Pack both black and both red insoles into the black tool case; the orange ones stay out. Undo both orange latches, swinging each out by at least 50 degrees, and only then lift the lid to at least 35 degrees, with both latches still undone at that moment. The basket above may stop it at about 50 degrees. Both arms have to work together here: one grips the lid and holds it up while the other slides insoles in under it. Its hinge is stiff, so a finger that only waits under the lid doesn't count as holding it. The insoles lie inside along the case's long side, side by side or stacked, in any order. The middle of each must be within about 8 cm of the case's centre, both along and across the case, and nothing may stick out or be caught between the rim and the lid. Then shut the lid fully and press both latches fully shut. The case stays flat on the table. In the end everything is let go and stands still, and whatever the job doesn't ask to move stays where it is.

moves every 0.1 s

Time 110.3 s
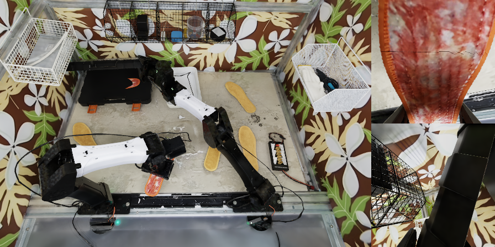C559 R451662433430498572469591473040 L477701316497600504595505468057

L473489530510515508500
L471489532510517509500
L470489534510515509500
L468488536511515509500
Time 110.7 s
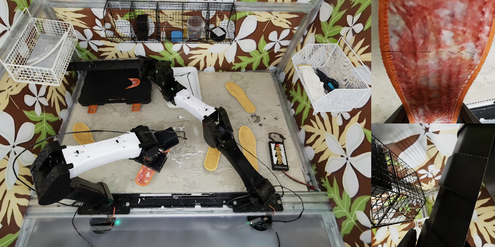C559 R451662433430498572469591473040 L470698324492599513590513457057

L467490536510516509500
L465490539510516509500
L472494529508513508500
L473497528509516510500
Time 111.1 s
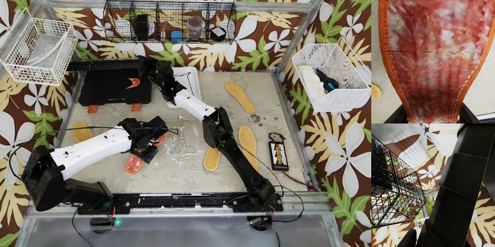C559 R451662433430498572469591473040 L461694333489597522583521449057

L473499530511519511500
L467500536512520511500
L465499541513520511500
L470499539512518510500
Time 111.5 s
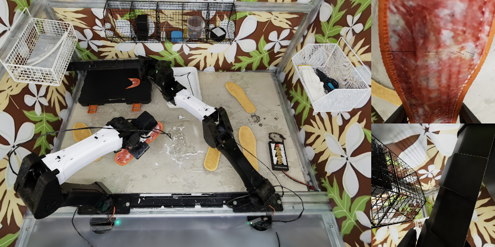C559 R451662433430498572469591473040 L451693341485594531573532439057

L472498541512519510500
L472498542513519510500
L472498541513518509500
L472497542513519509500
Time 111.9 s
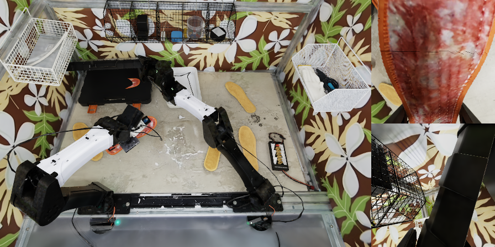C559 R451662433430498572469591473040 L442693351483589541561543433057

L473496544513519509500
L475496543513519509500
L476496544513520508500
L476495544514520508500
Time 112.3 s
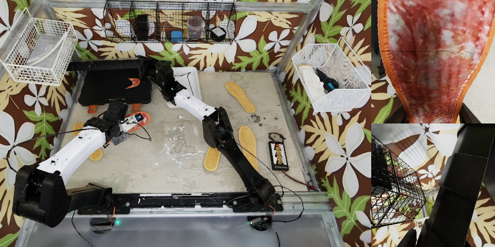C559 R451662433430498572469591473040 L431693361482584551547553429057

L477494544514520507500
L478495545514521508500
L478496546514522509500
L483498540513520508500
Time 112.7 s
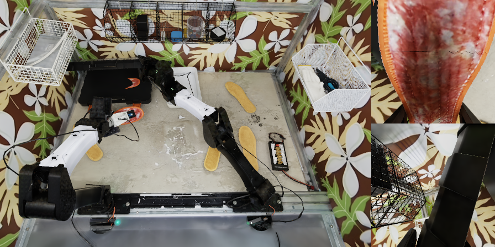C559 R451662433430498572469591473040 L422692371485578561532562429057

L484497542514521508500
L485495546516523509500
L485496552514519507500
L487495555512515505500
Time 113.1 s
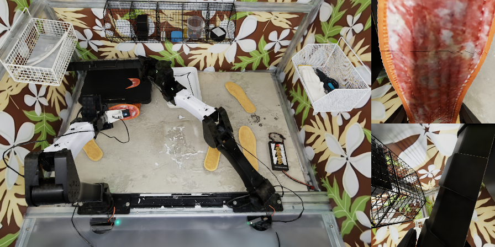C559 R451662433430498572469591473040 L416695381490574567517568428057

L489490558511511504500
L492483548512508502500
L494485547511506502500
L496491547509505502500
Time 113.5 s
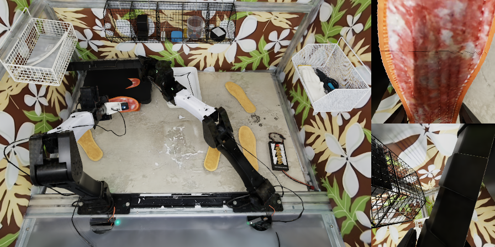C559 R451662433430498572469591473040 L414693393493570571510571431057

L495495554508505502500
L496496542507504501500
L497495542508504501500
L497494545508504501500
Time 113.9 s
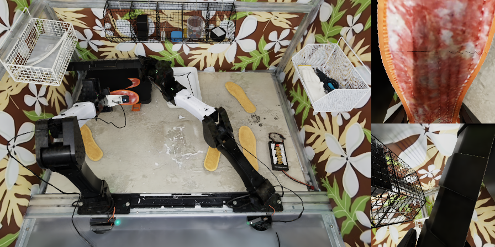C559 R451662433430498572469591473040 L413694405494569572507572431057

L497496550508504501500
L498498551508505502500
L499499549507506502500
L499498537507505501500
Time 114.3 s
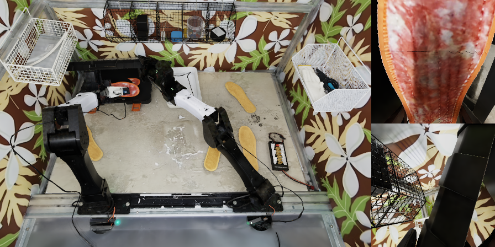C559 R451662433430498572469591473040 L412694419495567574504575434057

L499500533506504501500
L499503529505503500500
L499503526505503500500
L499508524504502500500
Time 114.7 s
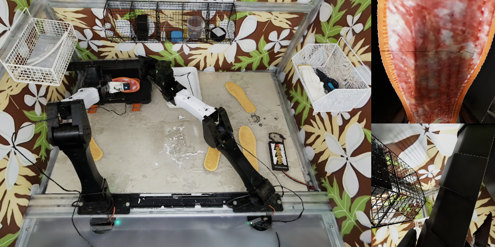C559 R451662433430498572469591473040 L412694425496565576503576435057

L499510521503502500500
L499509523504502500500
L498508520504501500500
L499507517504501500500
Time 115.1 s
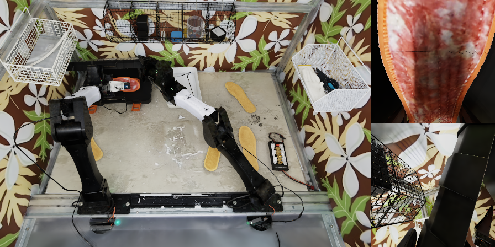C559 R451662433430498572469591473040 L411697429496566575503575434057

L499505517504501500500
L499505518504502500500
L499506518504501500500
L500507517504501500500
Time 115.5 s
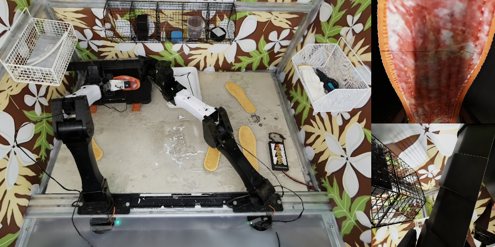C559 R451662433430498572469591473040 L411698432496565576503576435057

L500508514503502500500
L500506512503501500500
L500503511504501500500
L501503509504501500514
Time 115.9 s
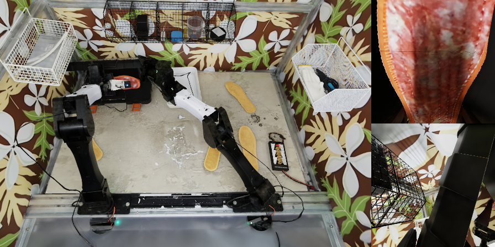C559 R451662433430498572469591473040 L411699433496565576503576435060

L501504509503502500512
L500504509503501500507
L501503508503501500500
L501501506503501500500
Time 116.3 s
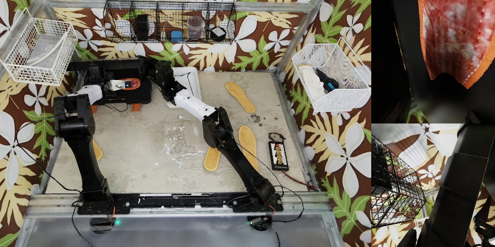C559 R451662433430498572469591473040 L411700434496564576503577436070

L501498504
L501499502
hold
L500502499
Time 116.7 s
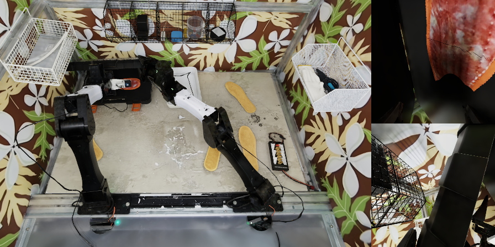C559 R451662433430498572469591473040 L411699435497562578502578438070

L500503499
L500503498
L500502498
L500502498
L499502499
L499501499
L500501499
L500494487
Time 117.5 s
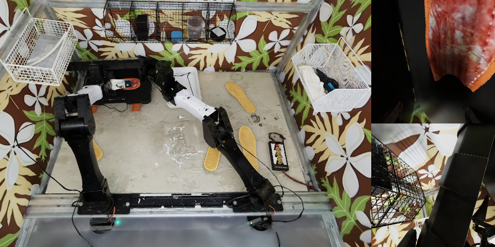C559 R451662433430498572469591473040 L411699435497562578502578438070

L500487476
L501482463499499498500
L500477454499498497500
L500471459502498497500
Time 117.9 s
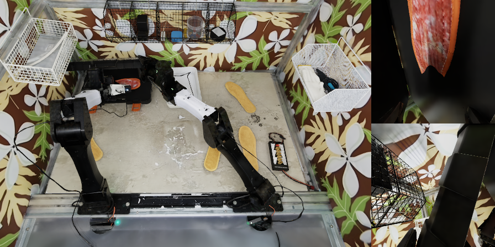C559 R451662433430498572469591473040 L412699425498565576503576435070

L500472459503496495500
L499476458503495494500
L498479455503494493500
L496479470504494494500
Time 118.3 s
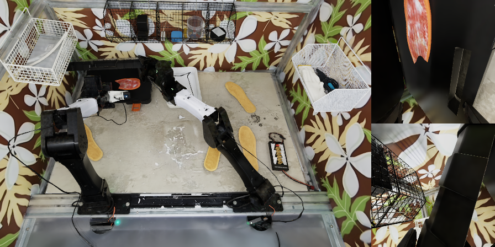C559 R451662433430498572469591473040 L414695411499566576507575435070

R500502498 L495475471505493492500
R499504496501500499500 L495474468505491490500
R499506496 L495478466503491490500
R499512493501500497500 L496479475504488486495
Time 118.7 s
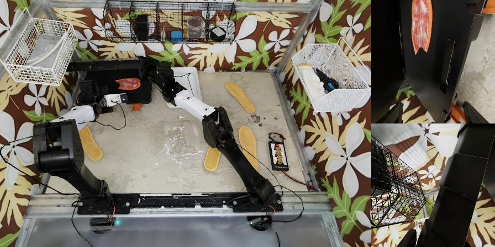C559 R452663433431496572468591474040 L414690403499563578516577438069

R498517489502499495500 L496483483503486482495
R496525485503499492500 L497490484502484478495
R494532482503499490500 L496490484502482476495
R492539480504498487500 L496487485502481475495
